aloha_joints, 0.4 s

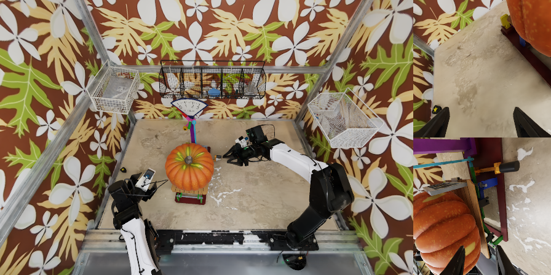R joints 25 97 69 -29 -41 53, 323 -34 165, 8 77 -63, -24 -60 -76, 35. L joints 33 29 14 -20 35 50, 233 342 133, 87 -11 -48, -34 -85 -41, 75. Camera -118 66 881, 63 0 -78, 0 -100 0
[0.585, 0.509, 0.248, -0.348, 0.608, 0.868, 0.80, 0.432, 1.690, 1.206, -0.510, -0.724, 0.932, 0.38]

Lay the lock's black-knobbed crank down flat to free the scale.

[0.483, 0.726, 0.098, 0.198, 0.251, 0.465, 0.81, 0.425, 1.740, 1.227, -0.468, -0.696, 0.530, 0.38]
